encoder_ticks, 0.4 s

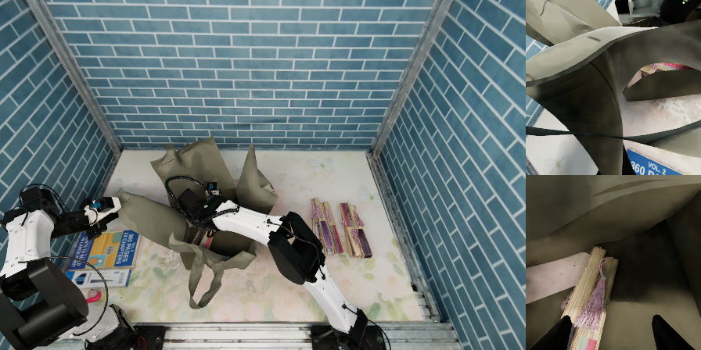R joints 57 131 109 -47 26 47, 350 88 73, 54 3 -84, 6 -100 1, 71. L joints 37 80 64 -63 57 106, 289 340 202, 57 -63 -53, -82 -41 -40, 3. Camera -132 -58 880, 64 -1 -77, -1 -100 1
2692,3534,3291,1510,2348,2586,71,2465,2963,2772,1332,2700,3254,3

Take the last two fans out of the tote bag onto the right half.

2690,3508,3280,1522,2370,2577,73,2453,2987,2796,1303,2694,3263,0
